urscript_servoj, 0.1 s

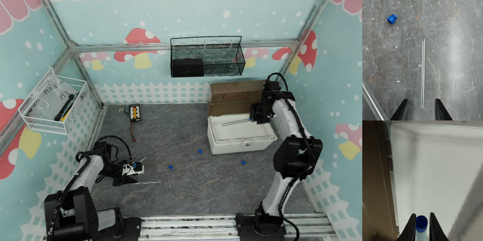R joints -7 113 109 -66 -8 75, 451 -341 186, 34 8 -94, -93 -14 -35, 13. L joints 11 75 43 -63 34 100, 190 247 88, 4 -56 -83, -100 -6 0, 34. Camera -108 29 884, 62 0 -78, -1 -100 -1
servoj([-0.1173, 1.9705, 1.8975, -1.1592, -0.1378, 1.3033]) # right
rq_move(217) # right
servoj([0.1868, 1.3082, 0.7462, -1.0922, 0.5863, 1.7438]) # left
rq_move(160) # left

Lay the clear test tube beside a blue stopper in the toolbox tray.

servoj([-0.1295, 1.9880, 1.8577, -1.0527, -0.1359, 1.2987]) # right
rq_move(255) # right
servoj([0.1895, 1.3180, 0.7370, -1.1043, 0.5905, 1.7573]) # left
rq_move(163) # left
